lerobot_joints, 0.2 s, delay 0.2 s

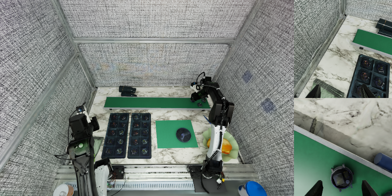R joints -9 138 125 -57 -13 -31, 548 -352 73, 36 17 -92, 42 -91 -1, 52. L joints 20 37 51 -47 -2 -1, 220 393 267, 78 32 -54, 38 -93 0, 52. Camera -131 69 885, 64 -1 -77, -1 -100 1
{"right_j1.pos": -9.3, "right_j2.pos": 138.4, "right_j3.pos": 125.1, "right_j4.pos": -57.5, "right_j5.pos": -13.2, "right_j6.pos": -31.4, "right_grip.pos": 56, "left_j1.pos": 20.3, "left_j2.pos": 37.1, "left_j3.pos": 51.1, "left_j4.pos": -46.6, "left_j5.pos": -1.9, "left_j6.pos": -0.7, "left_grip.pos": 56}

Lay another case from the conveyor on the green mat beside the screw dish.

{"right_j1.pos": -9.3, "right_j2.pos": 138.4, "right_j3.pos": 125.1, "right_j4.pos": -58.2, "right_j5.pos": -12.8, "right_j6.pos": -31.5, "right_grip.pos": 56, "left_j1.pos": 20.3, "left_j2.pos": 37.1, "left_j3.pos": 51.1, "left_j4.pos": -46.6, "left_j5.pos": -1.9, "left_j6.pos": -0.7, "left_grip.pos": 56}
